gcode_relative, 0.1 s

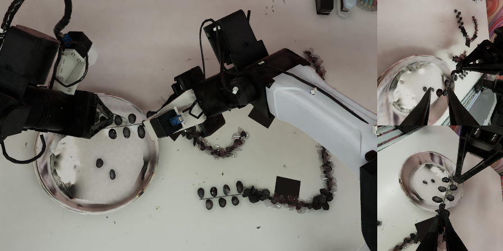R 295 -20 99, -6 73 -68, 82 42 39, 10. L 289 77 119, 20 -58 -79, -33 -80 50, 27. Camera 1 2 853, 34 -8 -94, -4 -100 7

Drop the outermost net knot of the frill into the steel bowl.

T1 G91 G1 X0.0 Y0.0 Z0.0 A0.0 B0.0 C0.0 S0.0
T2 G91 G1 X0.0 Y0.0 Z0.0 A0.0 B0.0 C0.0 S27.6
